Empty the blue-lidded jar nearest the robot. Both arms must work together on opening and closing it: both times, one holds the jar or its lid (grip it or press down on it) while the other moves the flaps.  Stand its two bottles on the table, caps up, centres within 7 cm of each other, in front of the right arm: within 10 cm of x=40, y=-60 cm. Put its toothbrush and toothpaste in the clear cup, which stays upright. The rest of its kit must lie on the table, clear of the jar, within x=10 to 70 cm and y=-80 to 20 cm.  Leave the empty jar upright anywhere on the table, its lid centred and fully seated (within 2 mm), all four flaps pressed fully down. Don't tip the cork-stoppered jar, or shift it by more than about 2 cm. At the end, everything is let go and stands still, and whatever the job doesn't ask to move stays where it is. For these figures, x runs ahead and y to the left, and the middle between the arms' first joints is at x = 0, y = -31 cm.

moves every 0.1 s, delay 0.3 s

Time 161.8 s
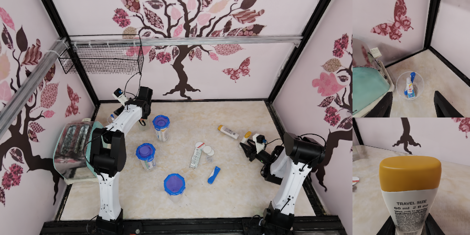C550 R587708385440512579580500560038 L425669407420541543548501588059

R503482508509500497509
R503482508509500497505
R503483508508500497500
R503484507508500497500
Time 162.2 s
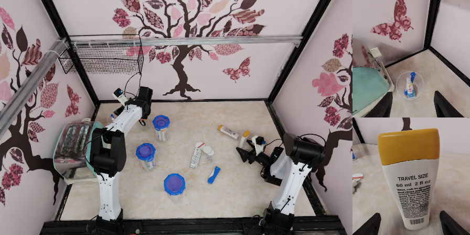C550 R586712382440517578580507560083 L425669407420541543548501588059

R502487505507500497500
R501492503505500498500
R500496501
hold
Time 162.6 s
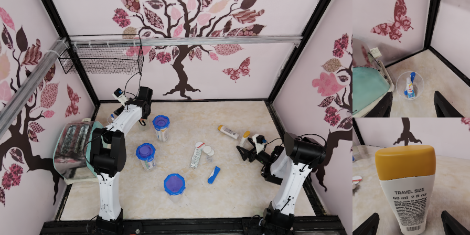C550 R587709384440514579580504560085 L425669407420541543548501588059

hold
hold
hold
R504500495500501499500
